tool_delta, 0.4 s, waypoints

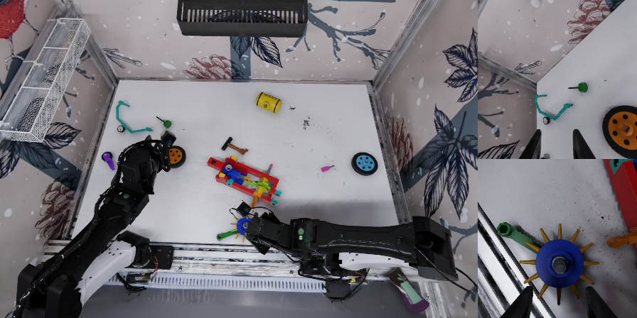R 36 833 183, -43 83 34, 64 1 77, 50. L -276 716 429, -9 31 95, 69 70 -17, 28. Camera 908, -1 89 45, 100 1 0

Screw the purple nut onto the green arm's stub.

R498509477508490470501 L500500500500500500499
